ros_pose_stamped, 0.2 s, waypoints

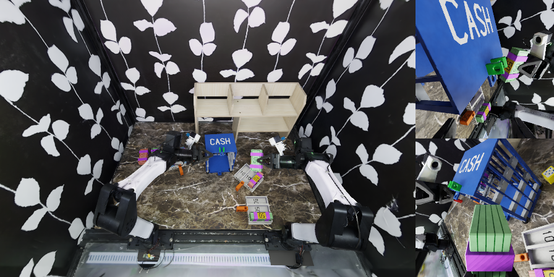R 291 -191 215, 31 85 -42, 43 -52 -73, 26. L 307 55 218, 16 -92 -36, -26 -39 88, 56. Camera -134 55 883, 64 0 -77, 1 -100 1
right_pose: {position: {x: 0.2915, y: -0.1914, z: 0.2151}, orientation: {x: -0.836, y: -0.115, z: -0.252, w: 0.474}}
right_gripper: {position: 0.0258}
left_pose: {position: {x: 0.3072, y: 0.0551, z: 0.2176}, orientation: {x: 0.822, y: -0.063, z: 0.141, w: 0.549}}
left_gripper: {position: 0.0559}

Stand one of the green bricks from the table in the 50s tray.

right_pose: {position: {x: 0.2830, y: -0.1601, z: 0.2686}, orientation: {x: -0.770, y: -0.092, z: -0.310, w: 0.550}}
right_gripper: {position: 0.0104}
left_pose: {position: {x: 0.2858, y: 0.0231, z: 0.2759}, orientation: {x: 0.722, y: -0.141, z: 0.182, w: 0.652}}
left_gripper: {position: 0.0564}
